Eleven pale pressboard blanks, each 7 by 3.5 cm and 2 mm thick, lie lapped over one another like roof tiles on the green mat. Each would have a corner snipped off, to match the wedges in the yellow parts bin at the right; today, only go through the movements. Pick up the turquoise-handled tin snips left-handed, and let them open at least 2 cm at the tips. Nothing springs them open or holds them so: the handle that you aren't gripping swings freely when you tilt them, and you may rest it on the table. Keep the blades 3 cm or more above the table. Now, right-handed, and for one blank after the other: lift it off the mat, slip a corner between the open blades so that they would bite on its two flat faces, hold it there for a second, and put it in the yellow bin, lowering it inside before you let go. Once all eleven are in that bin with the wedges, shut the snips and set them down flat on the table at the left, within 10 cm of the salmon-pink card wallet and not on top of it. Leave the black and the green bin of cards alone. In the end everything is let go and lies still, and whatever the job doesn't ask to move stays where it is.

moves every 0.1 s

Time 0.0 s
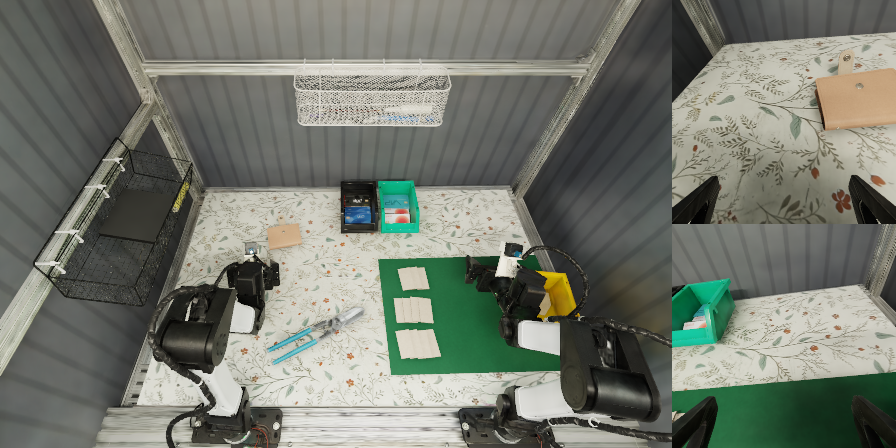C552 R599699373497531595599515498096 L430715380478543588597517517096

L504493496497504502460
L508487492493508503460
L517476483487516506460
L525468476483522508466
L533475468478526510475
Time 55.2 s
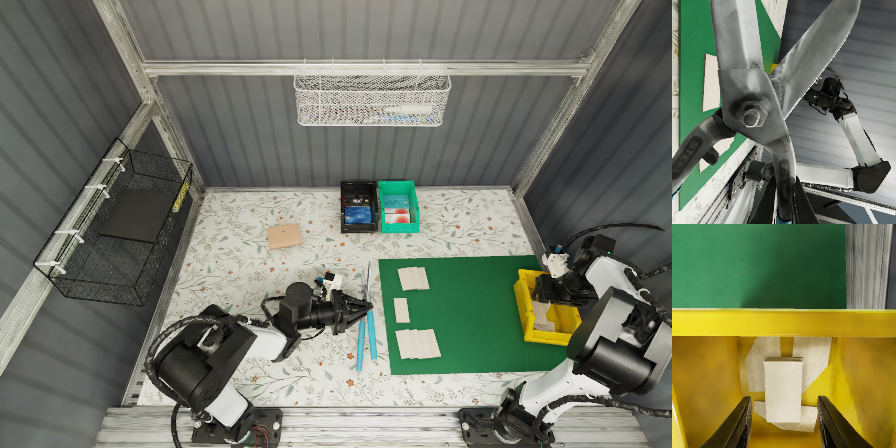C552 R635709351503598519599499486049 L516696334597516520513403518013

R463443500496497500508
R435468494492497502500
R417496488488498504500
R416509488487501503500
R422517489489504502500
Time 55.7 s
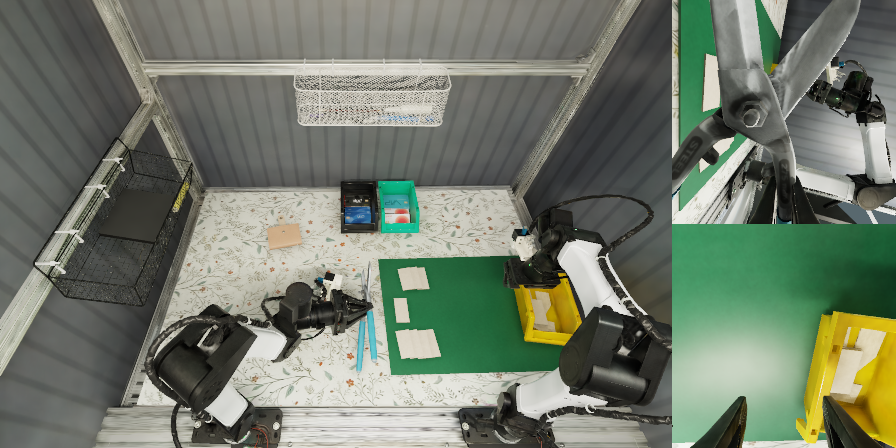C552 R608699353501599514600499499053 L516696334597516520513403518013

R427518492491506500500
R430519495493507500500
R431520499495507499500
R430524501494507499500
R430529502493507499500
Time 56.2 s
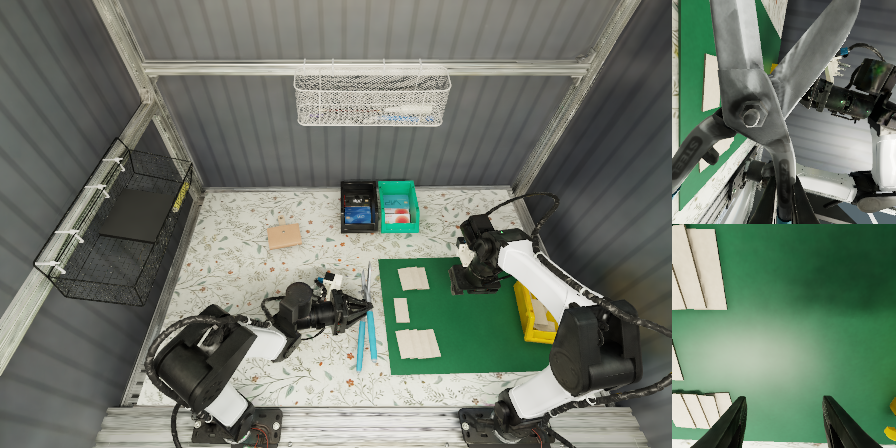C552 R576706352501600505600499503053 L516696334597516520513403518013

R430529504494507499500
R429524507496507499500
R435518511499507499500
R443515510499506500500
R456513508498506500500
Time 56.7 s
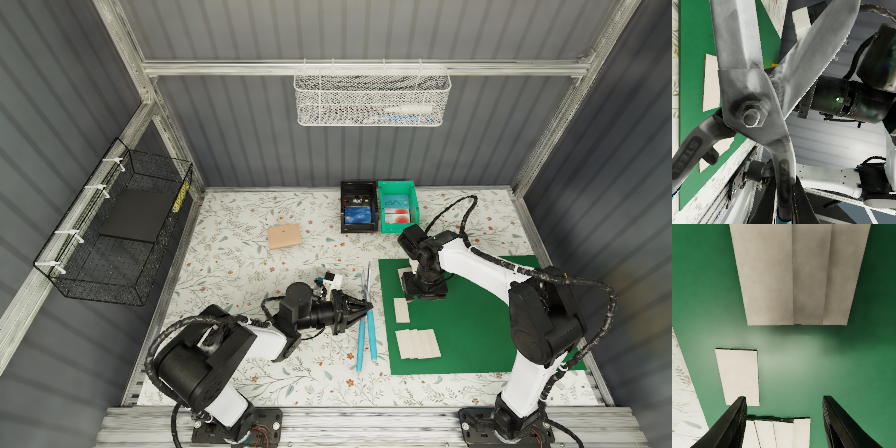C552 R550716352502600500600498504053 L516696334597516520513403518013

R465511506498506499500
R474509504498505499500
R481507501498504499500
R489505500498503499500
R494504500498503499500
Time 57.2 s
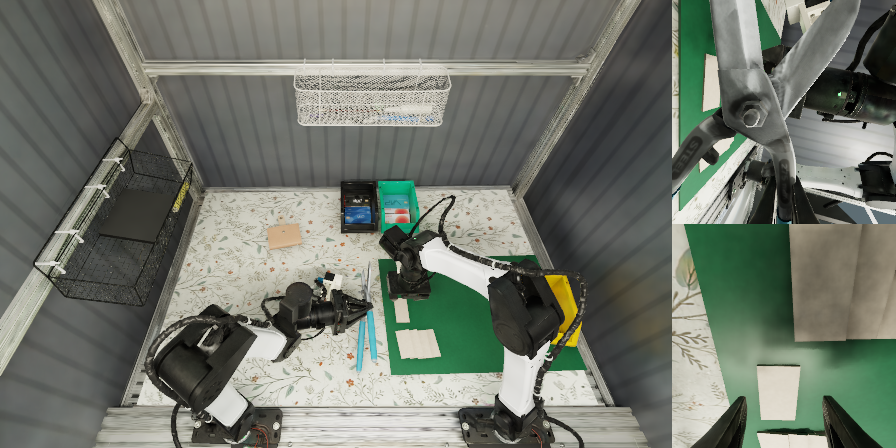C552 R542718354502600499600498501053 L516696334597516520513403518013

R496504500498502499500
R496504499
R497504499
R497504499
R498503499
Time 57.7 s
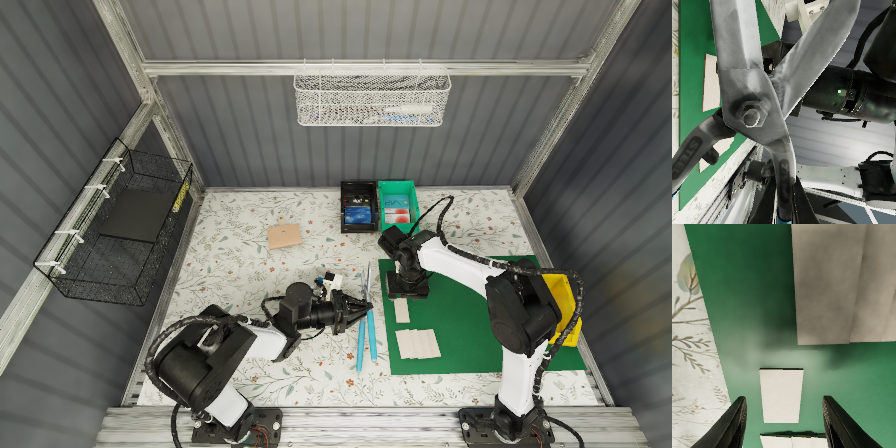C552 R541718354502600499600498500053 L516696334597516520513403518013

R499502498
hold
hold
hold
hold
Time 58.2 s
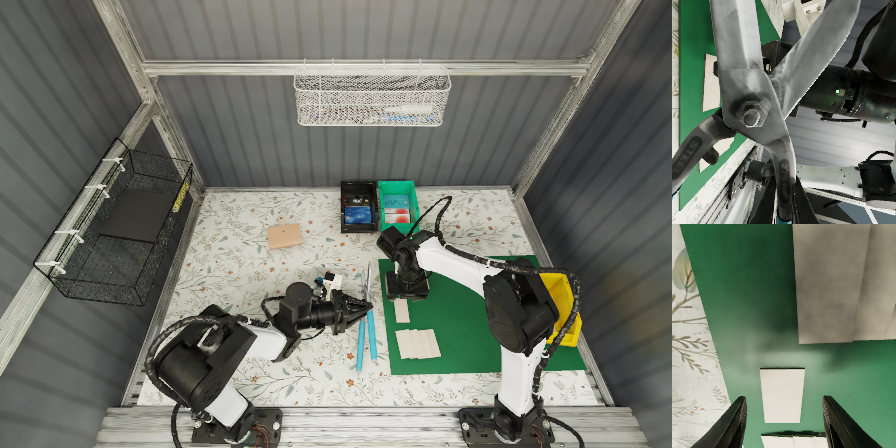C552 R541719354503600498600497499053 L516696334597516520513403518013

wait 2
R500504500
R500508501501500501500
R500511501
R500513500
R501515499501501501500
R501516499
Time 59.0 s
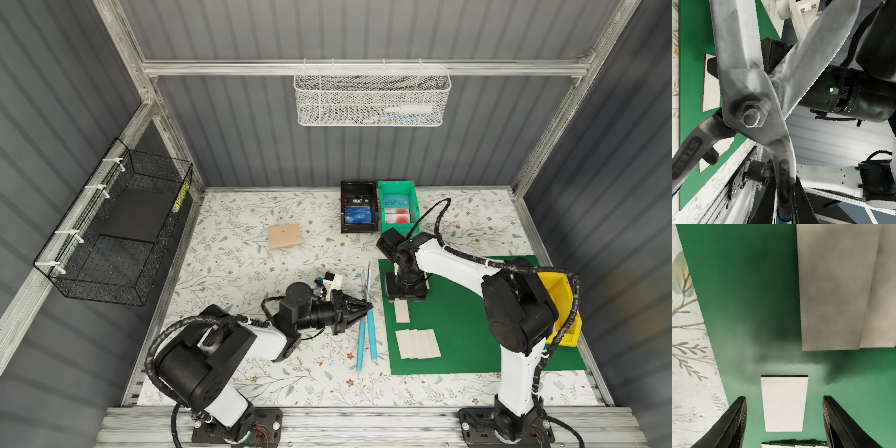C552 R541721354502600499600498499053 L516696334597516520513403518013

R501515499
R501511500
R501508500
R501507499
R502506499
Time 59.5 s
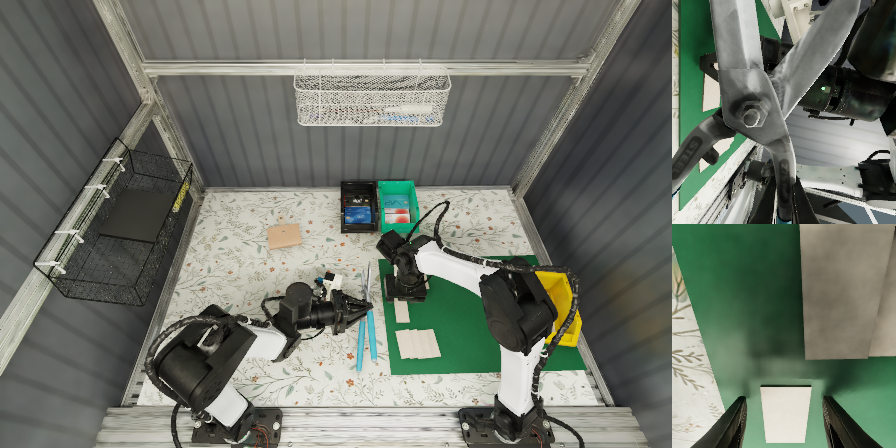C552 R540723354501600500600499499053 L516696334597516520513403518013

R502506498
R502507498
R502506498
R501503499
hold
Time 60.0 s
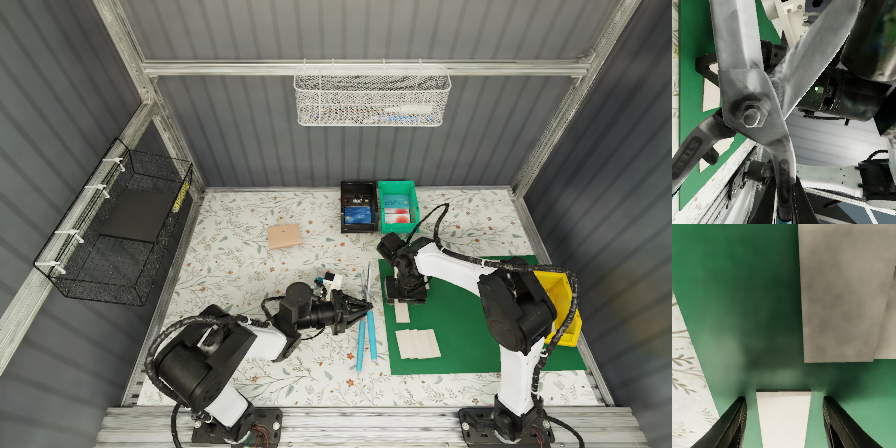C552 R541724353502600499600498499053 L516696334597516520513403518013

hold
hold
R501500501501500500473
R501500500501500500473
R501500500501500500485
R501500499500500500492
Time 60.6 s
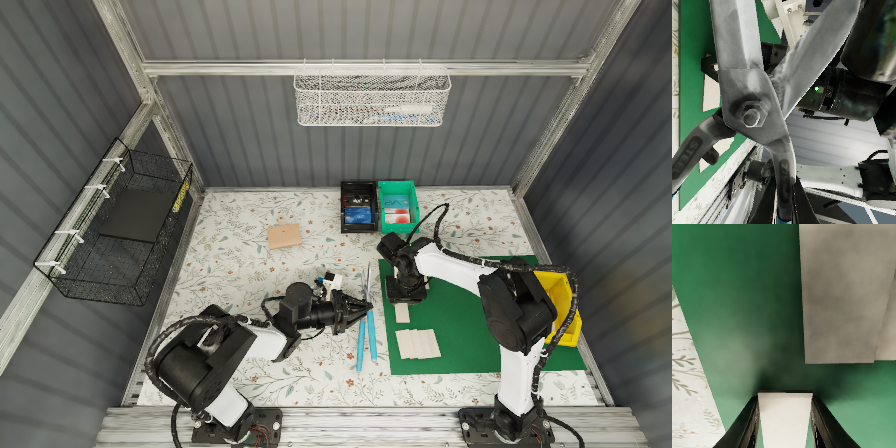C552 R541724354501600499600499499035 L516696334597516520513403518013

R500500499500500500492
R501500499500500500492
R501487500500504501490
R500473500500508502490
R500456504500518504490
R499439509501526507490
R497440518503532509490
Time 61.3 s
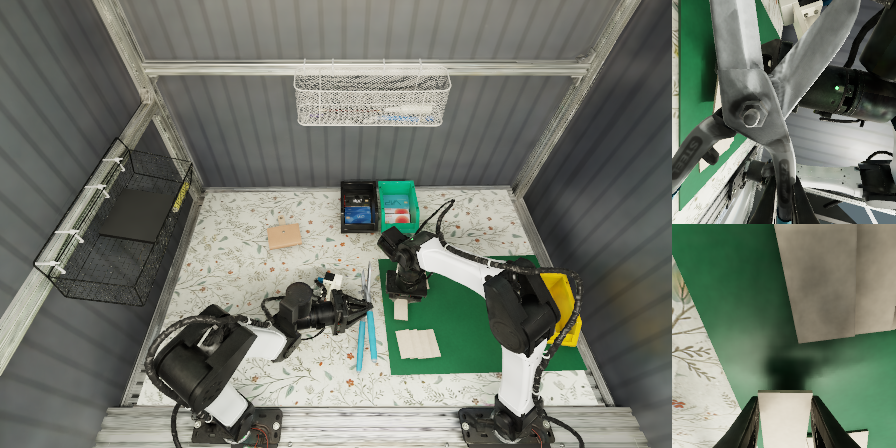C552 R540717354498600499599502483035 L516696334597516520513403518013

R500451520503536510490
R503467519501537509490
R503476518499538509490
R500475522501538509490
R498474525502538510490
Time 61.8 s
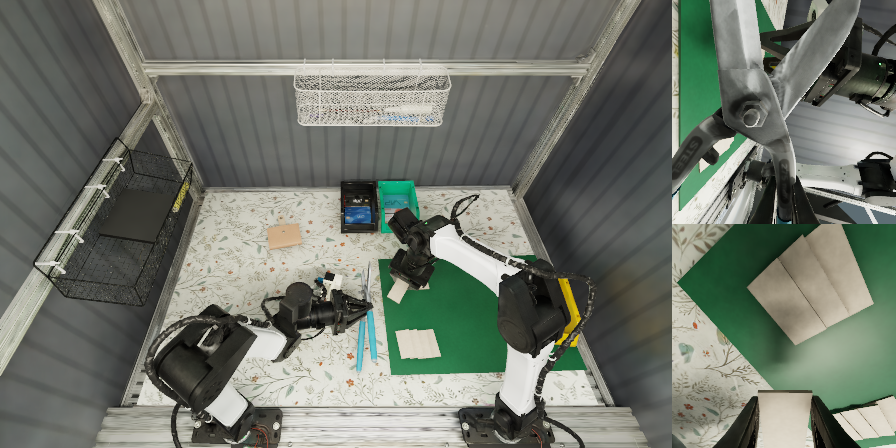C552 R542709360489599503581511442035 L516696334597516520513403518013

R497476524502535509490
R497479523502532508490
R487480521502526507490
R478481518502520506490
R473484514502513504490
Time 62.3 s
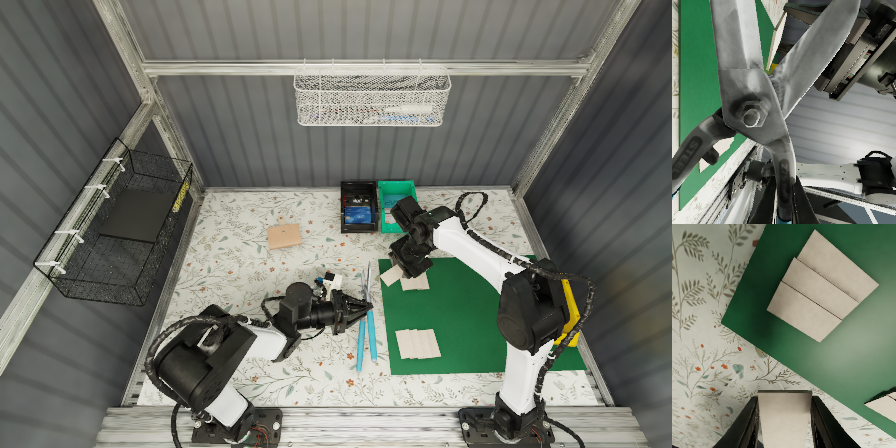C552 R539704366483598510555518419035 L516696334597516520513403518013

R472488508500508502490
R475490503500504500490
R481491502
R488492502
R493493502
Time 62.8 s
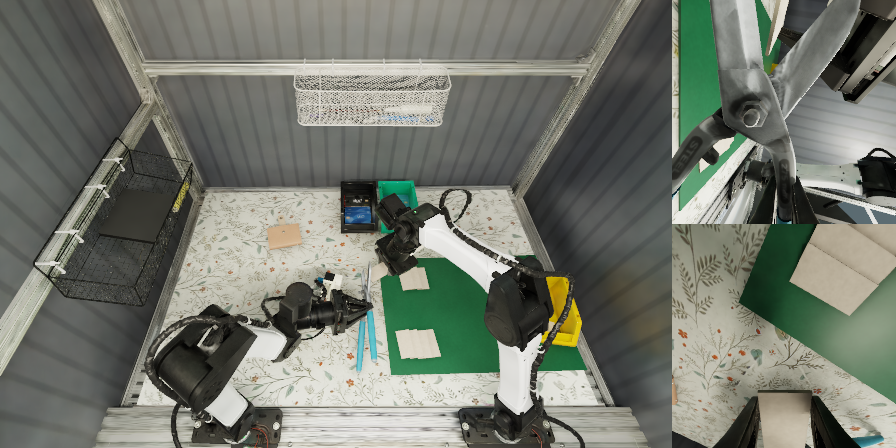C552 R530702366481598510551518416035 L516696334597516520513403518013

R496494503
R498494503
R499494503
R499494504
R499494504
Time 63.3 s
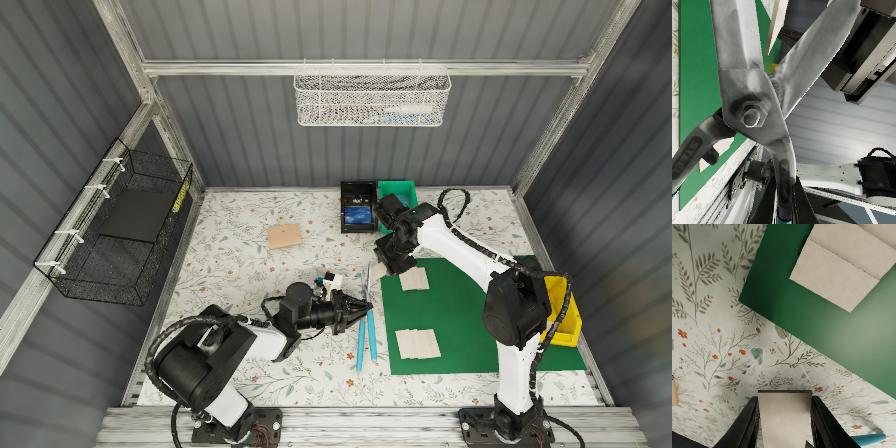C552 R530702366482598510551518416035 L516696334597516520513403518013

R499494504
R499495503
R501498501
hold
hold
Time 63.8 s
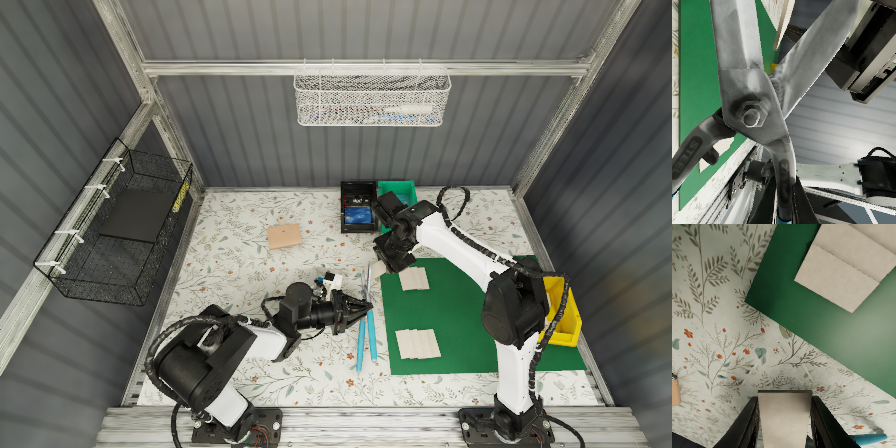C552 R530701367483598511551518416035 L516696334597516520513403518013

hold
hold
hold
hold
hold
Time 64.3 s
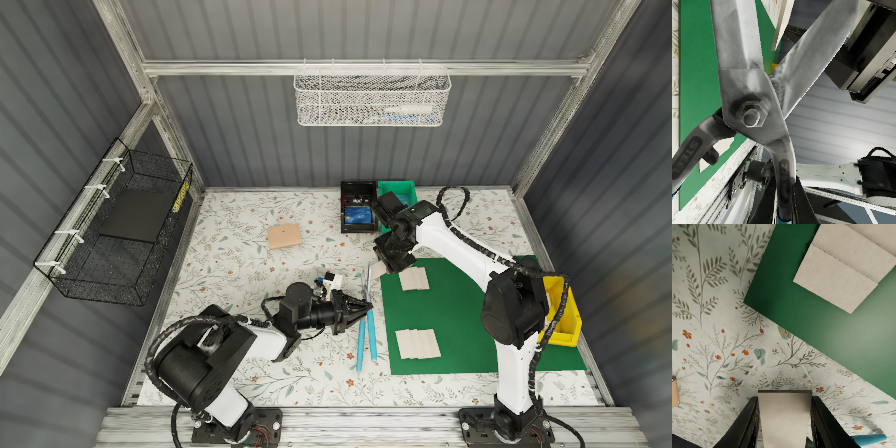C552 R530701367483598511551518416035 L516696334597516520513403518013

hold
hold
hold
hold
hold
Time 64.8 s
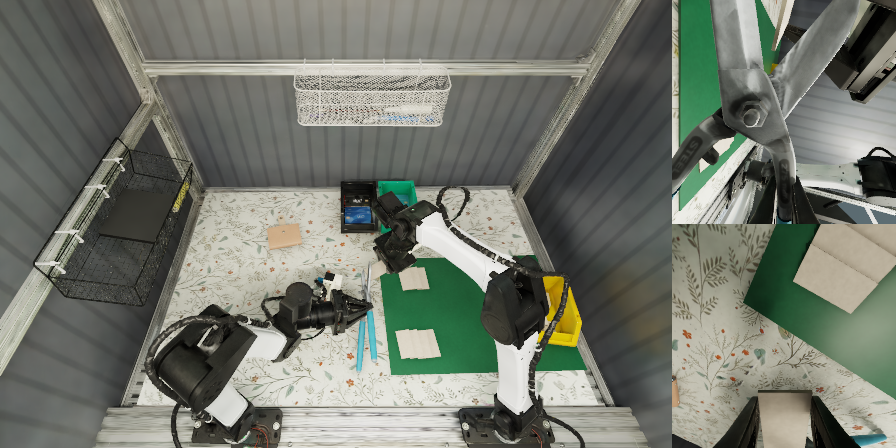C552 R530701367483598511551518416035 L516696334597516520513403518013

hold
R512501500500499500490
R525504500500497500490
R549504495501492497490
R570498490502487496490
R579485487506482496490
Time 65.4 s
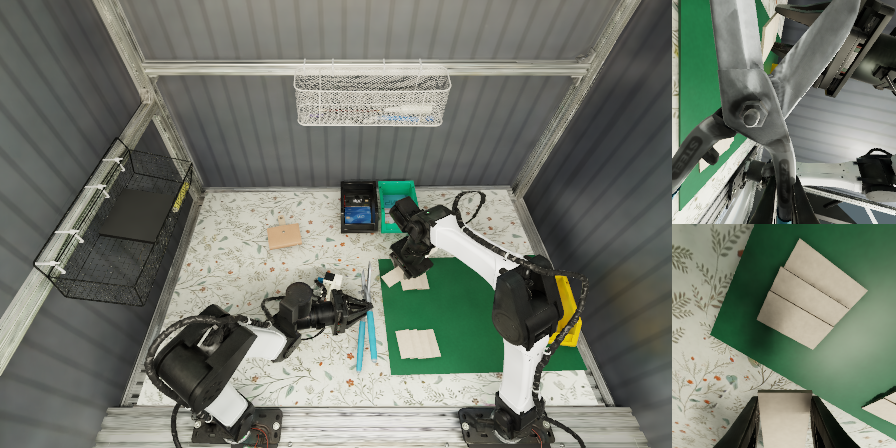C552 R545706365488599506556512418035 L516696334597516520513403518013

R578478487508478496490
R575480485508475495490
R575486483506473493490
R577490480505472491490
R578490478504471490490
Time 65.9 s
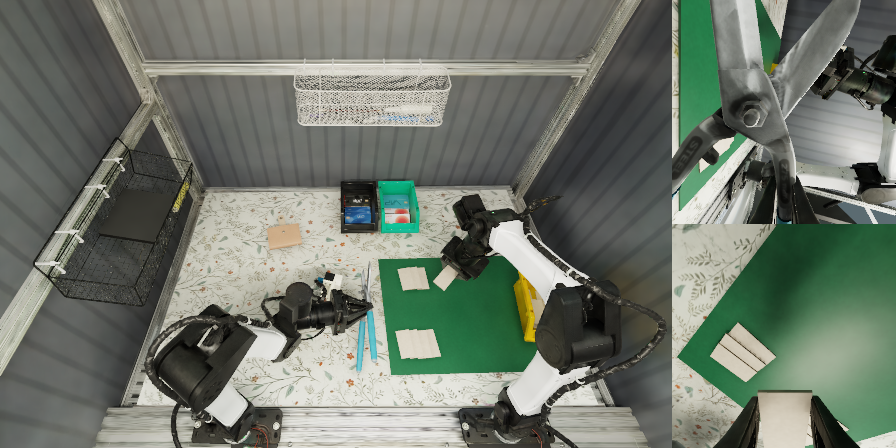C552 R577700362492599511573514433035 L516696334597516520513403518013

R578489477504471490490
R577489477504470490490
R577491476504470490490
R575492476503470490490
R573491476503469491490
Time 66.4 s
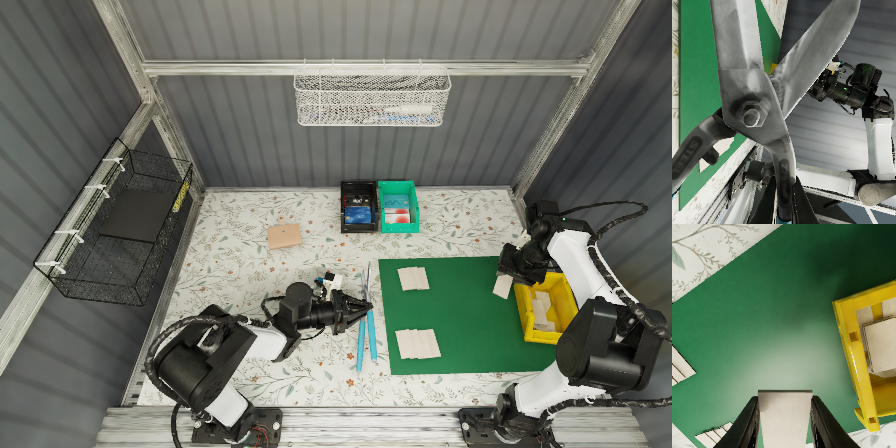C552 R610696356499599514588507454035 L516696334597516520513403518013

R572491477503469491490
R565504480504470491490
R559517485505471492490
R535535493504477495490
R515549499503482498490
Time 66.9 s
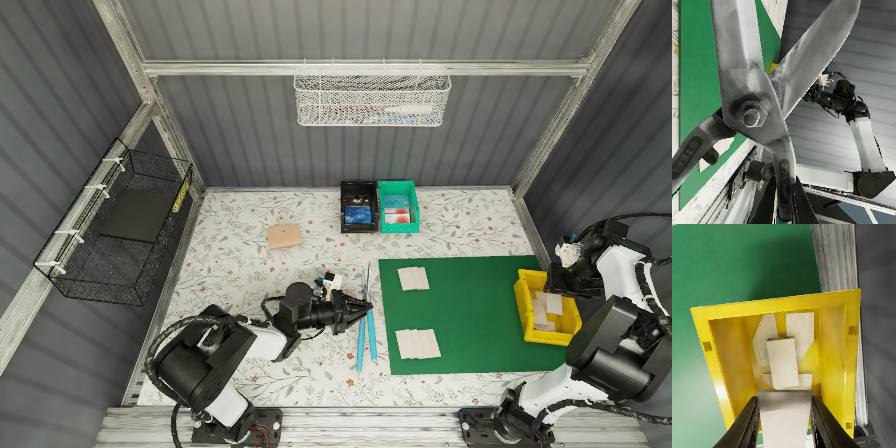C552 R635702348505599515597499476035 L516696334597516520513403518013

R500548504503488500490
R498539507504492500490
R500524509506495500490
R500517509506497500490
R498511506505497501490
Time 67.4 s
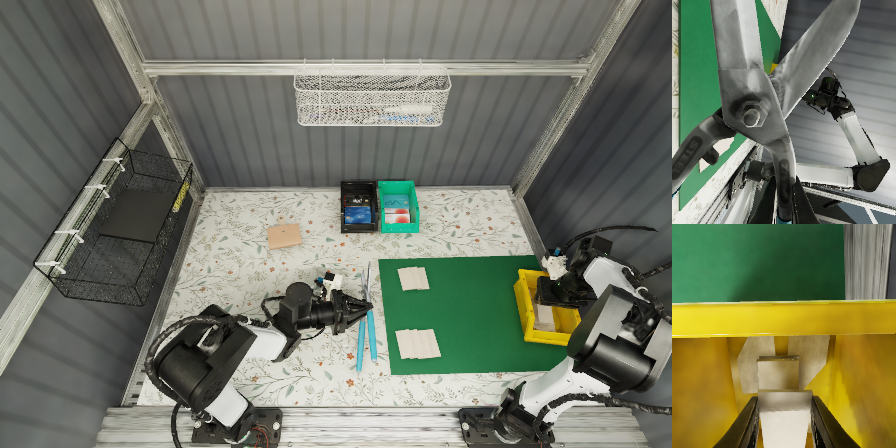C552 R636714349505599516599497483035 L516696334597516520513403518013

R497507504503498502490
R496505502502498502490
R495505500502498503490
R495504500502498503490
R494504499502498503490
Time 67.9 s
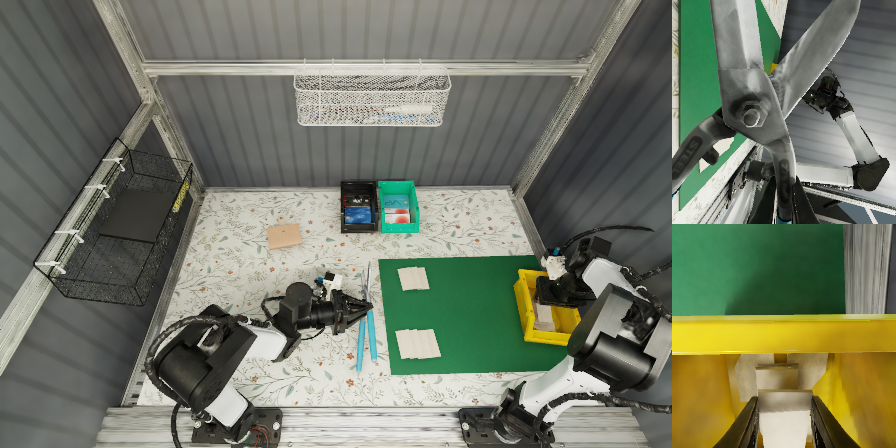C552 R636715350505598518599498485035 L516696334597516520513403518013

R495503499
R496502499
hold
hold
hold
